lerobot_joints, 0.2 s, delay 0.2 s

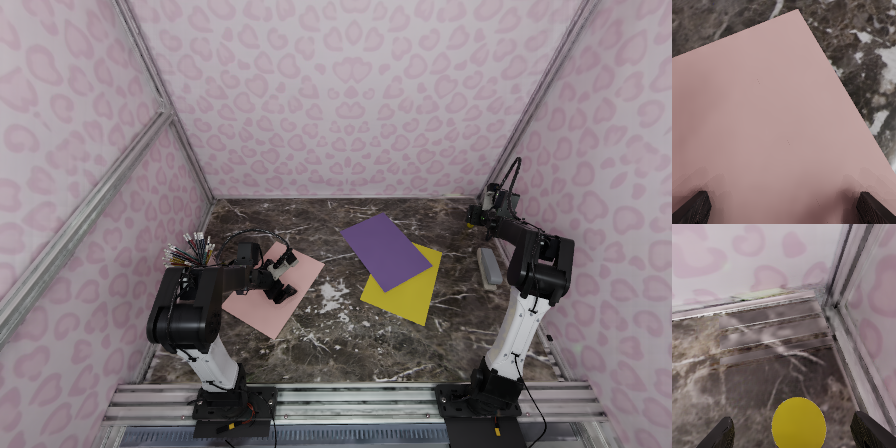R joints -19 128 91 1 -7 -6, 586 -484 85, 80 -14 -59, -17 -98 0, 65. L joints -1 98 42 -8 32 47, 339 213 16, 36 -53 -77, -81 -58 2, 87. Camera -114 64 847, 65 -2 -76, -1 -100 1
{"right_j1.pos": -19.5, "right_j2.pos": 128.0, "right_j3.pos": 90.7, "right_j4.pos": 1.4, "right_j5.pos": -6.5, "right_j6.pos": -5.6, "right_grip.pos": 73, "left_j1.pos": -0.7, "left_j2.pos": 98.2, "left_j3.pos": 41.9, "left_j4.pos": -8.0, "left_j5.pos": 31.6, "left_j6.pos": 46.7, "left_grip.pos": 98}

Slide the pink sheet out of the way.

{"right_j1.pos": -19.5, "right_j2.pos": 122.4, "right_j3.pos": 89.8, "right_j4.pos": -4.6, "right_j5.pos": -6.4, "right_j6.pos": -5.8, "right_grip.pos": 74, "left_j1.pos": -1.5, "left_j2.pos": 108.3, "left_j3.pos": 46.9, "left_j4.pos": -0.6, "left_j5.pos": 25.1, "left_j6.pos": 33.3, "left_grip.pos": 99}
